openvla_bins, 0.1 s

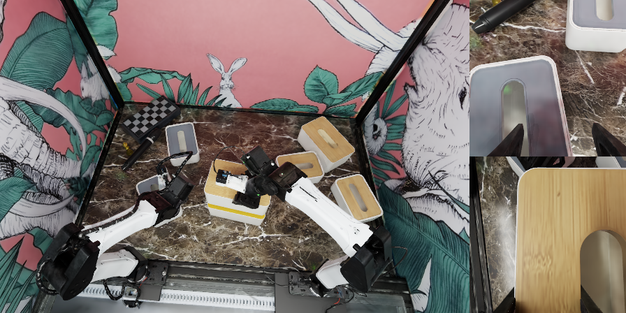R 8 124 831, -51 33 80, 23 -84 50, 46. L -240 128 963, -25 -16 96, 94 -28 20, 70. Camera 988, 3 -51 -86

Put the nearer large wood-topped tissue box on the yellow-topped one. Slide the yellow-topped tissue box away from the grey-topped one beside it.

128 128 128 128 128 128 0 127 128 129 128 126 125 190
